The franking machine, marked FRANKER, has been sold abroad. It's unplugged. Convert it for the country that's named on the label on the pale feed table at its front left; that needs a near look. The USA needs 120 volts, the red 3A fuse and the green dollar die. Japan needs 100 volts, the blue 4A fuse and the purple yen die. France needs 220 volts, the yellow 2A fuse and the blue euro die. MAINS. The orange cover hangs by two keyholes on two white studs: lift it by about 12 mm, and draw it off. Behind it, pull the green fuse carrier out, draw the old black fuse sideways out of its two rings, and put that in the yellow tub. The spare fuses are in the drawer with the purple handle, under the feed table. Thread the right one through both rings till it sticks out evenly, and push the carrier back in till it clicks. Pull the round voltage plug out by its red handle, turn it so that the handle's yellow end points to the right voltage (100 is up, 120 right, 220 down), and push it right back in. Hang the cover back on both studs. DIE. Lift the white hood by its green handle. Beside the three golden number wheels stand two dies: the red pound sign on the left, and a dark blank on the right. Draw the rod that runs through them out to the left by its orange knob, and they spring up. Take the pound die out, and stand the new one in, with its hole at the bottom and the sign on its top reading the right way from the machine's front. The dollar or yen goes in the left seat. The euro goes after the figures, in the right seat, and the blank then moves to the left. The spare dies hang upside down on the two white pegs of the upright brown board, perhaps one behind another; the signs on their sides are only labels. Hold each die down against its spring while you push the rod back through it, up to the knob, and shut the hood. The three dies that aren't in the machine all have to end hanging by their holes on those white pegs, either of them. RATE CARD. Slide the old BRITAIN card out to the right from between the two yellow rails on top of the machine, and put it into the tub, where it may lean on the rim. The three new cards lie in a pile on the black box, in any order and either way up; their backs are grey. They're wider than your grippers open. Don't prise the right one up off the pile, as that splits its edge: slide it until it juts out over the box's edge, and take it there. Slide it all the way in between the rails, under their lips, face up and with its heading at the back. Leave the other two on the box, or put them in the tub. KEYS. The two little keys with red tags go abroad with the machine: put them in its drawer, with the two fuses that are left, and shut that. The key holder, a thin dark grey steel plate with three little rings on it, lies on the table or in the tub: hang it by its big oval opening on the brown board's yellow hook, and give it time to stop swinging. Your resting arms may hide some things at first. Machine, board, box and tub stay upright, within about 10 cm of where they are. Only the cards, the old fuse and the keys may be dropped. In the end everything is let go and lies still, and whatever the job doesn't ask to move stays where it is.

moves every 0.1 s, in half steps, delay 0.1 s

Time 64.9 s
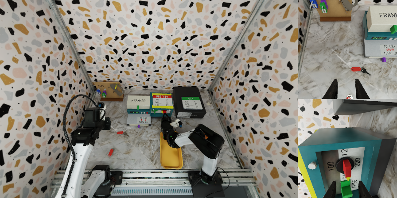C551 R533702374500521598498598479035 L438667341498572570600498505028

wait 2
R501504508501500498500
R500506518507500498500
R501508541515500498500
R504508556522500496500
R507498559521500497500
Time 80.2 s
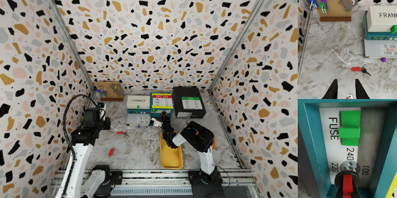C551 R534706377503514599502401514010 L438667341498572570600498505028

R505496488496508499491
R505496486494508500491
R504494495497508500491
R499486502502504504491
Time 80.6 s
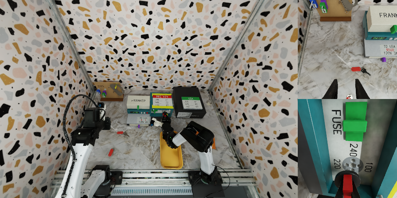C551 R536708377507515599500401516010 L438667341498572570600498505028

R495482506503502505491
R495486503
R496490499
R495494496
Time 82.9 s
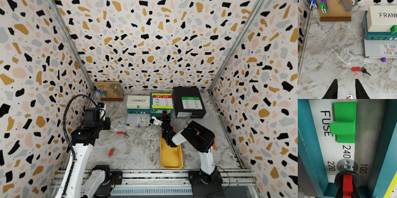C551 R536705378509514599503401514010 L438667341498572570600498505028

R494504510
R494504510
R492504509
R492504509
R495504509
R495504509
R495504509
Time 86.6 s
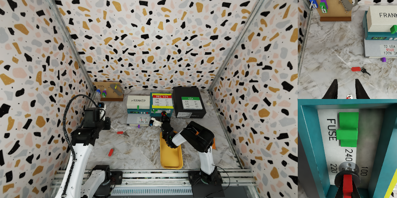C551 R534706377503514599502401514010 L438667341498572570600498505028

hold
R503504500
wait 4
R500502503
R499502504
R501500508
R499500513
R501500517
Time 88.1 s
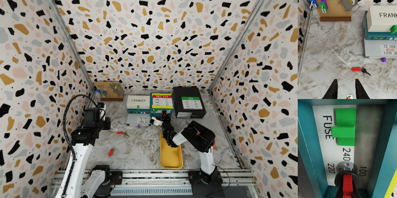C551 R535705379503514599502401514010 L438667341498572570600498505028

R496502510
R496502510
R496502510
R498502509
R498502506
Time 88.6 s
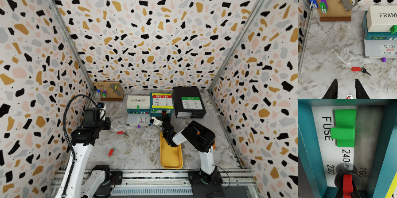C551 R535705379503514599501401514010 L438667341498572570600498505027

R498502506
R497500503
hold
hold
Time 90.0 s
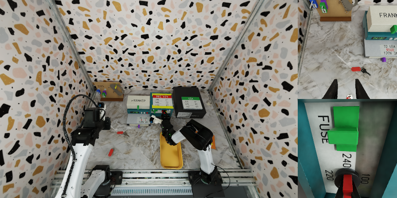C551 R535706382505513599501401513010 L438667341498572570600498505027

R497502519
R498500517
R497500516
R497500516
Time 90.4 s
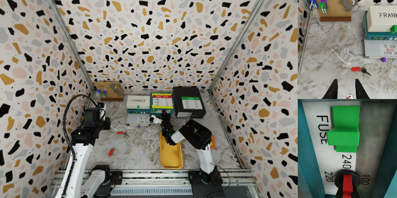C551 R535706383505511599501401511010 L438667341498572570600498505027

R497500513
R498500511
R496500507
R497500503
R497500503
R497500503
R497500503
R497500503
R497500503
R497502503
R497500503
R497500503
R497500503
R497500503
R497500503
R497500503
R497502503
R497502503500496500523
R497500503500496500523
R499500502500498500518
hold
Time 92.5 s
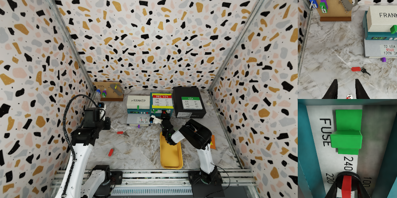C551 R534706383503512599501401512031 L438667341498572570600498505027

R503496500
R502496501
R503496487
R502494473
R497482452492502501500
R494470431479502500500
R492462424474506512500
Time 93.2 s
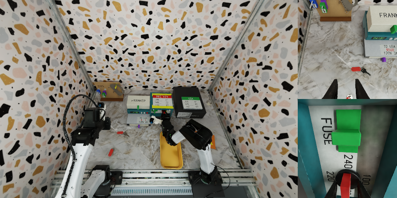C551 R534705381501513599501401513032 L438667341498572570600498505027

R498466426473510522500
R507480437480516535500
R520508443480520538500
R525526450480522541500
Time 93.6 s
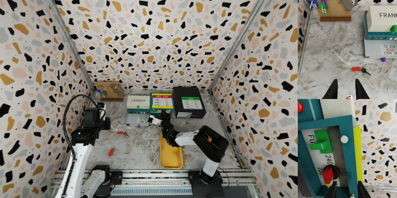C551 R529694373497519598516403519032 L438667341498572570600498505027

R525524453483522544500
R520518459486524549500
R516512463489524552500
R512514468489524552500
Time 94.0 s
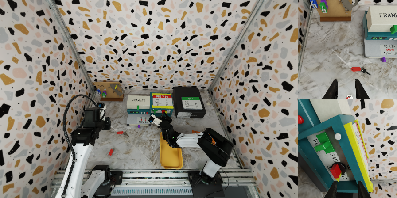C551 R529695369497525597540412524032 L438667341498572570600498505027

R508512473491524553500
R504506477492526554500
R500502482495526554500
R495498488497526556500
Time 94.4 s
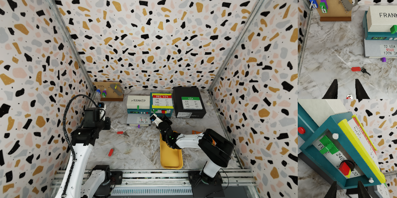C551 R528697367497529596563427524032 L438667341498572570600498505027

R494504489497526556500
R491512492495526554500
R490522494494526553500
R486534498492526552500
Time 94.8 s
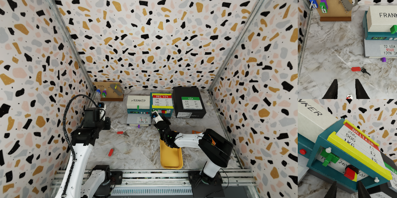C551 R524694368496528596584450519032 L438667341498572570600498505027

R484538500493526550500
R482538505493526547500
R483538504494524543500
R486532504495522536500
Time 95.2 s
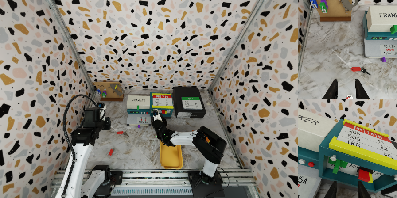C551 R518697371495529595596475513032 L438667341498572570600498505027

R490530499495520527500
R494528498496518520500
R497526495495516514500
R498528493496514510500
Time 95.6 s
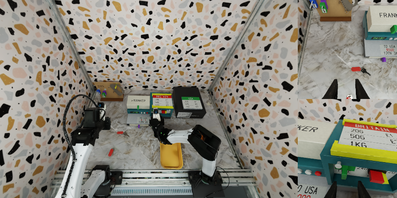C551 R515699374495530595599493508032 L438667341498572570600498505027

R499530492495514509500
R498530493496514507500
R499526492496514505500
R504522490497512500500
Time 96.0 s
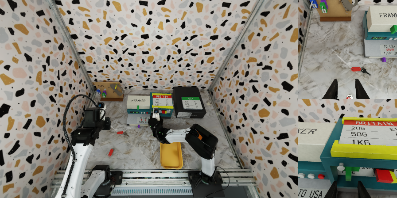C551 R513701375495530595600502505032 L438667341498572570600498505027

R508520485495510496500
R512520484497510492500
R512520484497510492500
R509518484497508492500
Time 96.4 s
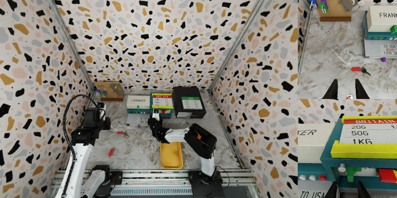C551 R512701375495530595600505504032 L438667341498572570600498505027

R509516487497508492500
R511514491498506493500
R511508496500506494500
R507504498
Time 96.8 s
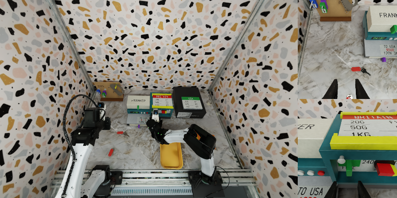C551 R513703374498531595600502501032 L438667341498572570600498505027

hold
hold
hold
hold
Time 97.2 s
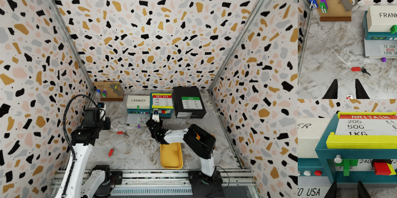C551 R514703373500531595600501499032 L438667341498572570600498505027

R499504510
R499506520
R499512541
R494510559503498503500
R499506562
R499500555505498504500
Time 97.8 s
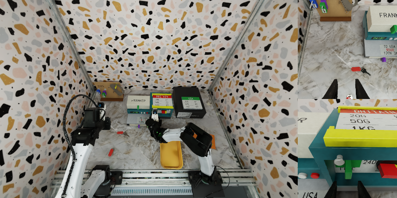C551 R513707378502532595600499498032 L438667341498572570600498505027

R495492536505496504500
R490484523505494504500
R492484515505494504500
R494484513505496504500
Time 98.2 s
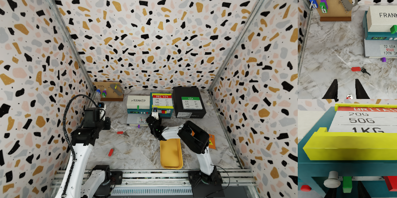C551 R513708382502532595600499498032 L438667341498572570600498505027

R497486513505496504500
R497486513
R498488511
R498492509
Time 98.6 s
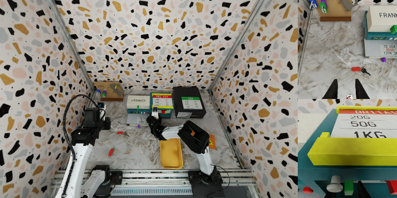C551 R513708383501531595600500499032 L438667341498572570600498505027

R497494503502500501468
R497496500500500500468
R500500500500500500487
R496500499499498502491
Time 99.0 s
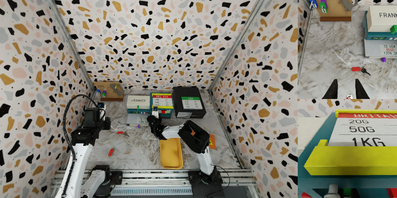C551 R513707383501530595600501499010 L438667341498572570600498505027

R496500499499498502491
R496500499499498502491
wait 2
R497500495
R498500490
R499502480
R500502473
R502504464
R500504455
R500502436
R500500418
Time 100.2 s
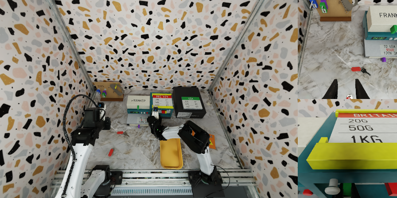C551 R513707382500529596600502499011 L438667341498572570600498505027

R502494403497496500491 L511500494501502496500
R503486396496492502491 L519500487502504489500
R512480420 L519502487502502489500
R520466435498488506491 L538506475504506474500
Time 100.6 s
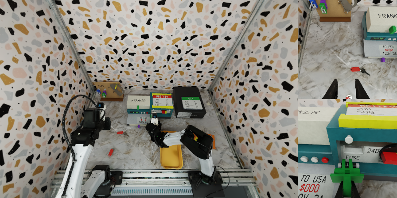C551 R510707368494532594600501506011 L439666341499571571600497504027

R524462439495478509491 L557512465503508463500
R526464430492466509491 L575512457504512453500
R515458428491456511491 L583506456506514447500
R505460427492450512491 L584504459503514444500
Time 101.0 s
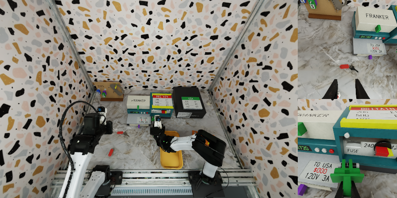C551 R513702358481535592598507518011 L446667335513568572598481501027

R504466426494446510491 L584504462501516445500
R502472425496446507491 L585500463498516445500
R505472427499446507491 L585500463495518445500
R505470430502446507491 L585498460492518445500
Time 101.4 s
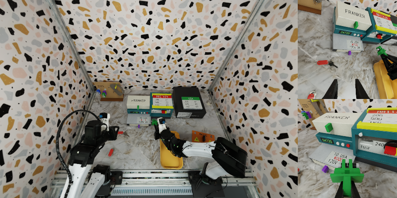C551 R514695347455535582589515543011 L457668328534561571590457493027

R507472429505444507491 L581496459489518445500
R505474427508442507491 L581494459488520447500
R505478425509442505491 L580494461485522447500
R503478423510442506491 L581494459482522450500
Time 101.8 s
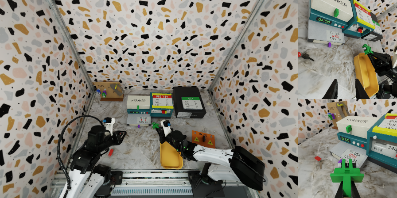C551 R515689338433530568574519564011 L468669321555554564576436489027

R500478421513442506491 L579492458480524450500
R502480419515442508491 L579490458478524452500
R503480418516442506491 L575488459477524453500
R504480419519442509491 L577486458476526455500
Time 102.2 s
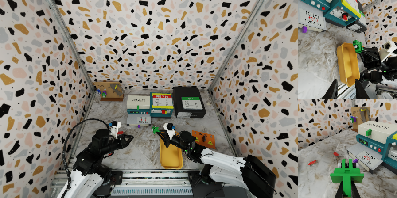C551 R516684328416523549553518583011 L479670315573547551559420489027

R504476419522442508491 L575484457476526458500
R504490437516458506491 L555482471484518467500
R503486439516460506491 L549482474482518471500
R505486443516464506491 L545484479483516474500
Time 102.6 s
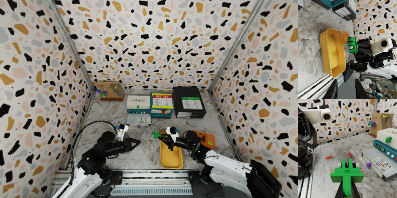C551 R517680320406516529531513594011 L489671309585539536544410494027

R508486448518466507491 L546490474483520477500
R509492460513476506491 L536494481486516483500
R507498464512478505491 L530492484490514484500
R509498468512482505491 L529490482492512485500
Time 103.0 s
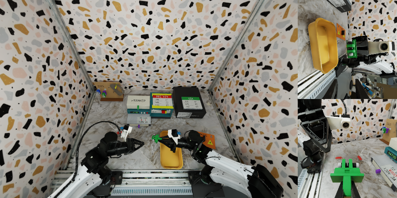C551 R517677314402512515516508598011 L494670306590534528536407499027

R509498471512484505491 L530494481492514485500
R510498474510486504491 L526496483492512488500
R508500475510486504491 L523496486492510488500
R510500477509488502491 L523494486494512489500
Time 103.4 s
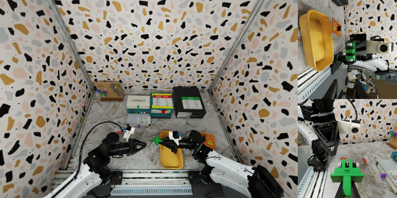C551 R517676311401509507508505600011 L497670304593530522531405502027

R508500478507488504491 L523494486494512489500
R507502482507492504491 L519496487495510490500
R506504487506494502491 L513496488497508492500
R507508492 L508496491500506494500
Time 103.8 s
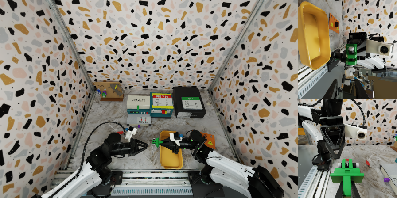C551 R518674308400507501501502600011 L499670303594528518528404504027

R507510495 L505496494501504496500
R507512498 L505496494501504496500
R507512498 L505498494501504496500
R505512497 L505498494
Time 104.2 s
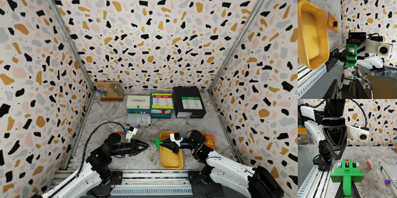C551 R518674308400507500500501600011 L500669303595527517526404504027

R504508498 L504498495
L501498498
hold
hold
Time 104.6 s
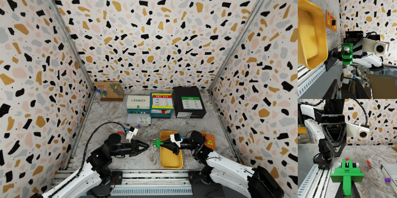C551 R519676308400507500500500600011 L500669302595525516525403504027

hold
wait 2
L504502511499508502500
L507504519496516502500
L517502539494530500500
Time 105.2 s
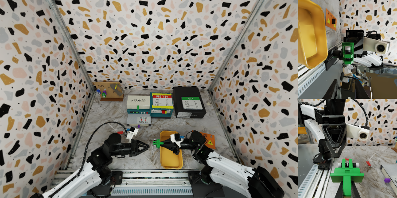C551 R519675308400507500500500600011 L501670303595526514526404505027

L523488544497542497500
L522466527506540490500
L521458516510542485500
L516460506510540485500
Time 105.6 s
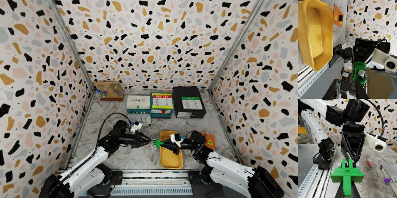C551 R519675308400507500500500600011 L503675313595531500530406512027

L518466516506538490500
L511478515504532493500
L503484500502522494500
L498488487500516497500
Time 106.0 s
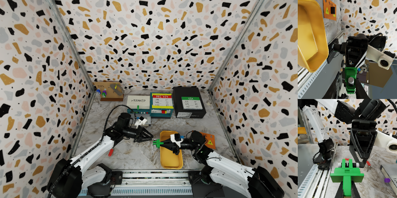C551 R519675308400507500500500600011 L506672317595526486527404504027

L500490484498510499500
L502492489498506499500
L508492491
L512494492
